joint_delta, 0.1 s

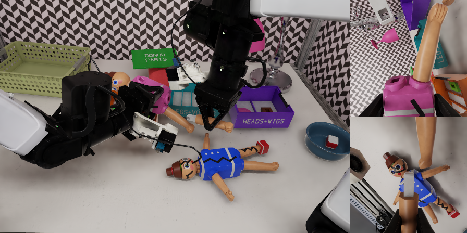R joints 36 91 81 -79 -7 -20, 216 -123 148, -8 10 -99, 82 -55 -13, 19. L joints -51 90 29 49 -11 98, 293 -5 137, 75 -63 -22, -5 27 -96, 60. Camera -157 -24 480, 76 -5 -65, -4 -100 3

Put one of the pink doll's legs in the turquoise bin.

R482512534493512539481 L500500500500500500459
